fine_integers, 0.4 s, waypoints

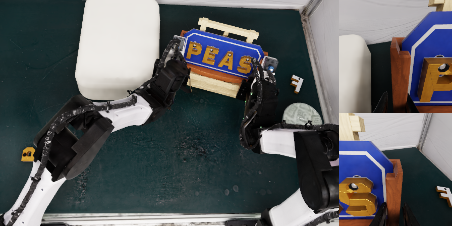R 431 -318 100, 90 -27 -33, -29 -96 1, 24. L 499 -83 87, 91 -26 -34, -28 -96 -2, 24. Camera -5 5 860, 38 -7 -92, -3 -100 7
43057,-31842,10038,24005,-3381,17022,2441,49927,-8329,8653,24261,-3685,17153,2406

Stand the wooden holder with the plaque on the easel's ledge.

43057,-31842,9838,24035,-3329,17081,2476,49781,-8619,9361,24137,-3571,17212,2517
